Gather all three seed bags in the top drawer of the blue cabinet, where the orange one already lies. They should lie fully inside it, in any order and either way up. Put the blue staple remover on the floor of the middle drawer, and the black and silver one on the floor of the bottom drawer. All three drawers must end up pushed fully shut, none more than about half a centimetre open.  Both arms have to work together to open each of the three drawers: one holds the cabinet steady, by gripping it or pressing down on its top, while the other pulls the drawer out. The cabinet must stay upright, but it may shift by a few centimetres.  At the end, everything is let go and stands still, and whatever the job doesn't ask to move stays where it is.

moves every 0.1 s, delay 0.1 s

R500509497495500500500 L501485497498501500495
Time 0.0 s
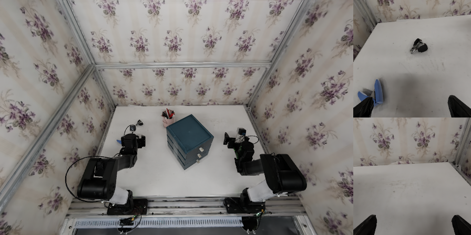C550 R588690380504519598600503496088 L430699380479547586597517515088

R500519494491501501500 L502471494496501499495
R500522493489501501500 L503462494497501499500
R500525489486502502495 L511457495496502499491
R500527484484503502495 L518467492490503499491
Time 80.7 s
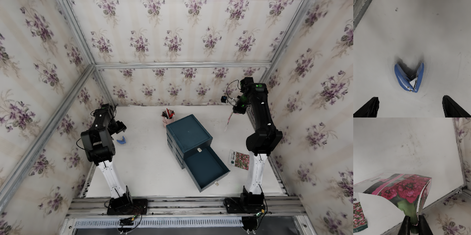C550 R588668404498595532538471588008 L401705384496600508574498567075

hold
hold
R503503506502500500492 L501514499498499499500
R505508513503499499492 L503528498496497498500
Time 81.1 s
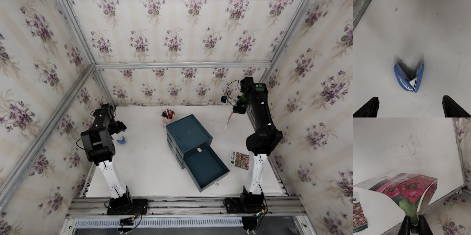C550 R588668404498595532538471588008 L401705384497600508574497567075

R510520516500499499492 L503537497494497497500
R516530517498499498492 L504541496493496497500
R524539507491498498492 L504535496494497498500
R529547498486497499492 L503527496495498498500
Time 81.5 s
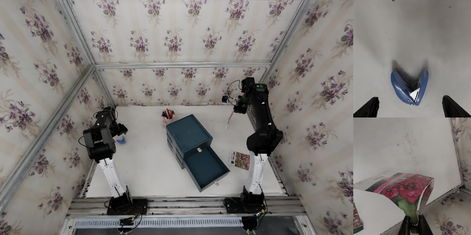C550 R591670406499594534538470587008 L402714384499600502573499569075

R522541495487497499492 L503517497497499499500
R523534489487497500492 L503516497497499499500
R524529484487496500492 L503517497496499499500
R529533480485496501492 L503515497496499499500
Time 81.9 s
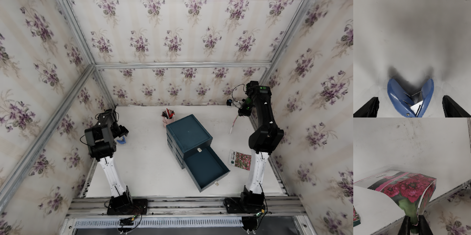C550 R601677405500597526538476589008 L402718384500600500572500569075

R532537478483496501492 L503512498497500499500
R532543479483497502492 L502505499
R528547480483497503492 L502501500
R521548486488496502492 L502500500500500500460
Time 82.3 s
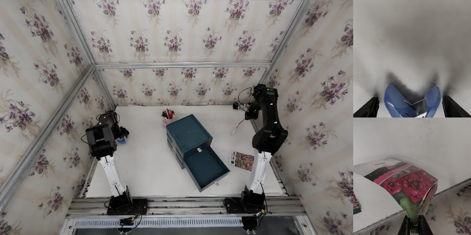C550 R612682400500599517538484591008 L402722383501600497572502569075

R517549490491496502492 L502500501500500500460
R511548490495496501492 L502501500500500500460
R508536492501497500492 L501500500500500500478
R504529487504497499492 L501501500500500500482
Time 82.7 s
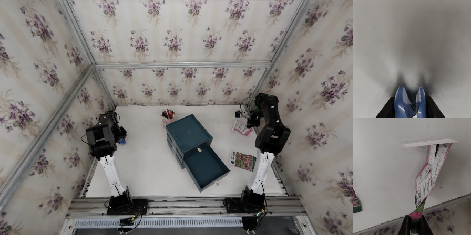C550 R617698393497600504537497593008 L402722383501600497572502569032

R501525487506497499492 L501500500500500500483
R500527484506498499492 L501501500500500500483
R498531483505498499492
R498523491504498499492
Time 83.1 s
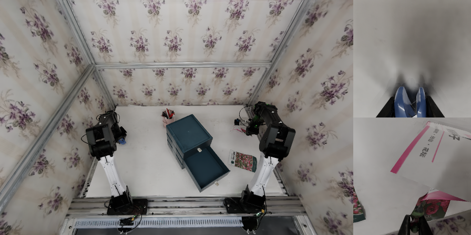C550 R616707385497600504536497593008 L402722383501600497572502570032

R498519494503498500492 L501486498
R499515494503498500492 L503471497
R497518485 L504456496
R497514486 L504457497
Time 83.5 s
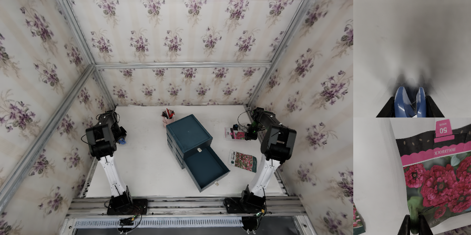C550 R615714381498600505535496593008 L402720382501600496572502570032

R496513484498498501492 L514456490502504500490
R494513481497498502492 L525458482502509500490
R494511481496498502492 L524466483501509500490
R496508486497499502492 L529472480501512500490
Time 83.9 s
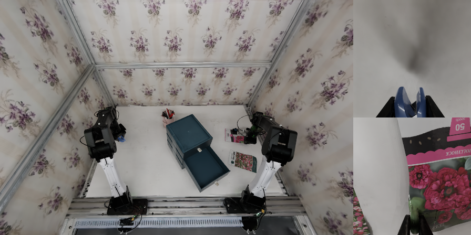C550 R614718375497600503535498594008 L405711381501600497573502568032

R498503495 L530477478501513500490
R499502496499499501520 L535480472501515499490
R498502495499499501520 L537476474503516500490
R498487495501499501516 L533475478505515500490
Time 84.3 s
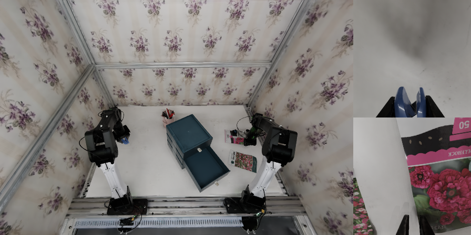C550 R614719374497600503535499594019 L415706374501600495581502559032

R498472496503499500500 L529478482505514500490
R499458497505499499500 L525481484504512500490
R498467497503499499500 L516487490503509500490
R498481498 L521486486503510500490
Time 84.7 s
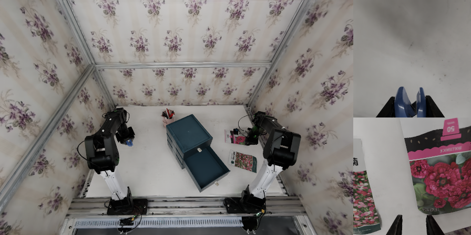C550 R614711374498600508534493594027 L424701368501600497587500549032

R498495497 L526484481503512500490
R498502496497500501500 L534480474503515500490
R499502498 L537477474504516499490
R499501498 L536478473504516499490
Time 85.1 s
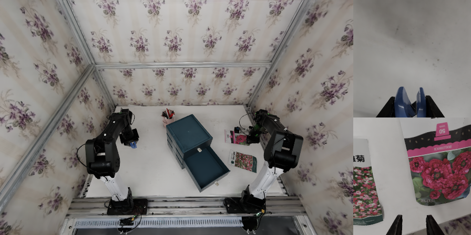C550 R614707373499600509534492594027 L433698363501600499592500539032

L535480471502515499490
L536482470502515500490
R500502501 L536482469502515500490
R500503501 L535483469501515500490
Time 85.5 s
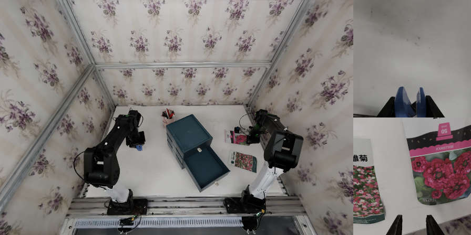C550 R613707373498600508534493594027 L445693356501600502597498524032

R500504500 L533482469501514500490
R500504500 L532483469501513500490
R500504500 L532484468501513500490
R500502500 L532484468501512500490
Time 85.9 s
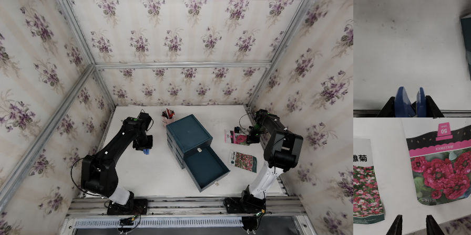C550 R613707373498600508534493594027 L457688349502600504600498506032

L532484469501512500490
L519488477501507500490
L517487480501506500490
L516486483502506500490
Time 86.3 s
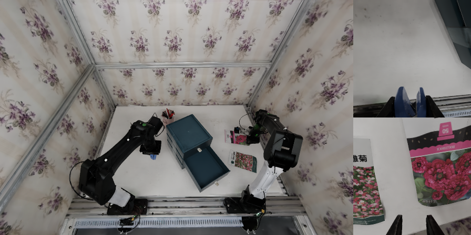C550 R613708373498600507534494594027 L468685340503600504600498493032

L517485483503506500490
L513485488504505500490
L508485491504503500490
L506486493504503500490
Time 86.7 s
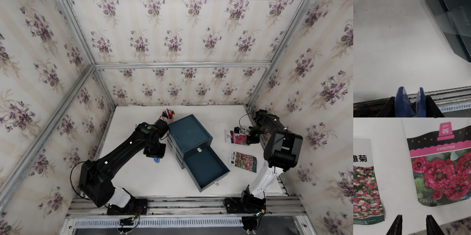C550 R613708373498600507534494594027 L473684336503600503599498486032

L507486493504503500490
L506487493504503500490
L505487495504503500490
L504488495504503500490
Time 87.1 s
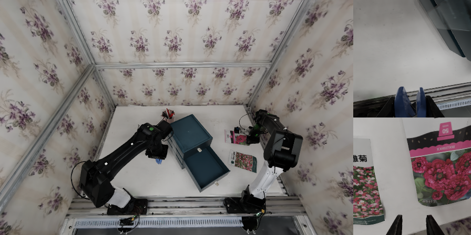C550 R613708373498600507534494594027 L476682334503600503598498483032

L504488495504503500490
L504488495504503500490
L501489497504502500490
L499490499504501500490
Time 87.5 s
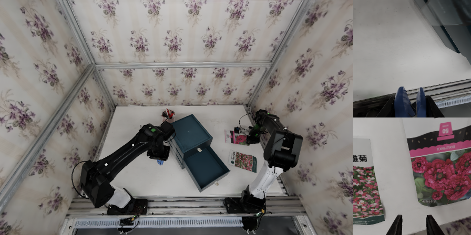C550 R613708373498600507534494594027 L479681332503600503598498480032

L497491500504500500490
L497491500504500500490
L497491500504500500490
L497491500504500500490
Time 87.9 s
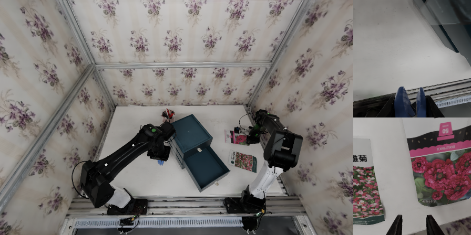C550 R613708373498600507534494594027 L479681332503600503598498480032

L498491500504500500490
L499494500
L499497500
hold
